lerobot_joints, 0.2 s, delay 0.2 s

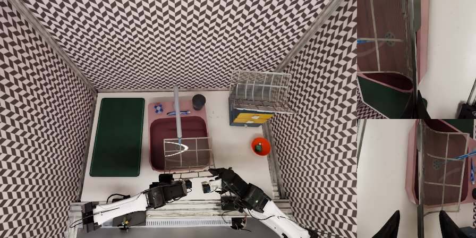R joints 48 43 48 -56 -5 -54, 138 -132 200, 36 52 -77, 88 10 47, 51. L joints -76 74 66 -67 -23 16, 131 75 180, 42 -13 -90, -91 -6 -42, 1. Camera 89 27 1150, 35 0 -94, -1 -100 0
{"right_j1.pos": 48.2, "right_j2.pos": 43.0, "right_j3.pos": 48.4, "right_j4.pos": -55.8, "right_j5.pos": -4.5, "right_j6.pos": -54.5, "right_grip.pos": 55, "left_j1.pos": -75.7, "left_j2.pos": 73.8, "left_j3.pos": 65.7, "left_j4.pos": -67.1, "left_j5.pos": -22.7, "left_j6.pos": 16.0, "left_grip.pos": 1}

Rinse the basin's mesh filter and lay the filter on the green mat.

{"right_j1.pos": 26.1, "right_j2.pos": 40.9, "right_j3.pos": 52.7, "right_j4.pos": -67.7, "right_j5.pos": -19.7, "right_j6.pos": -70.4, "right_grip.pos": 55, "left_j1.pos": -75.7, "left_j2.pos": 73.8, "left_j3.pos": 65.7, "left_j4.pos": -67.1, "left_j5.pos": -22.7, "left_j6.pos": 16.1, "left_grip.pos": 0}
